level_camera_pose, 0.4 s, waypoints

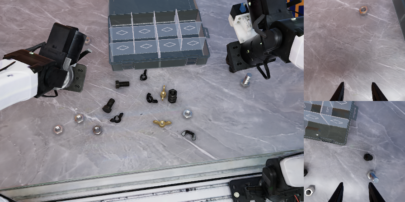R 220 578 448, -11 88 47, 96 -3 27, 40. L -222 614 421, -17 81 56, 96 25 -7, 45. Camera 706, 0 87 49, 100 0 0
R555645362489588547596497527040 L445654355483581556596525493045

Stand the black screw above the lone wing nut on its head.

R563643367493582557599500513040 L456657349484593532595524478031
